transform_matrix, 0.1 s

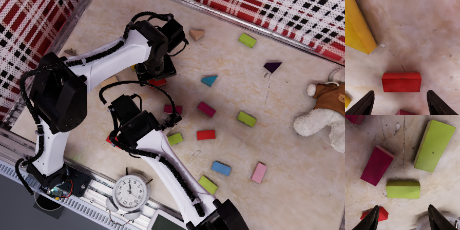R 207 88 62, 0 2 -100, -49 -87 -2, 68. L 416 161 44, 0 1 -100, 71 -71 0, 73. Camera 162 -9 766, 21 9 -97, 42 -91 1
right matrix: 0.873 -0.488 -0.001 0.207 -0.488 -0.873 0.025 0.088 -0.013 -0.021 -1.000 0.062; gripper: 0.068
left matrix: 0.707 0.707 0.004 0.416 0.707 -0.707 0.009 0.161 0.009 -0.003 -1.000 0.044; gripper: 0.073

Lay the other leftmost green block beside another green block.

right matrix: 0.877 -0.481 0.001 0.205 -0.481 -0.876 0.028 0.092 -0.012 -0.025 -1.000 0.049; gripper: 0.069
left matrix: 0.707 0.707 0.005 0.416 0.707 -0.707 0.009 0.161 0.009 -0.003 -1.000 0.043; gripper: 0.074
